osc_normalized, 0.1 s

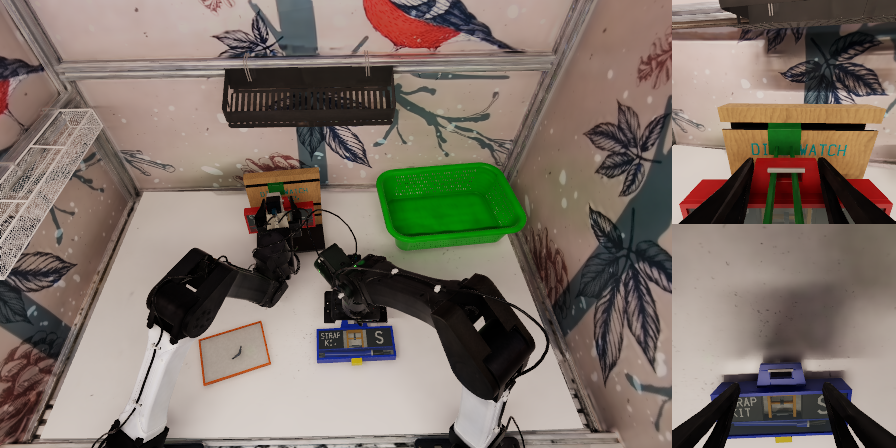R 289 -99 53, 22 -1 -98, -1 -100 0, 82. L 547 86 159, 98 11 14, 11 -99 1, 63. Camera -116 -58 876, 63 0 -77, -2 -100 -1

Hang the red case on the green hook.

[0.000, 0.000, 0.000, 0.000, 0.000, 0.000, -0.85, 0.012, 0.002, -0.001, 0.000, -0.009, 0.006, 0.49]
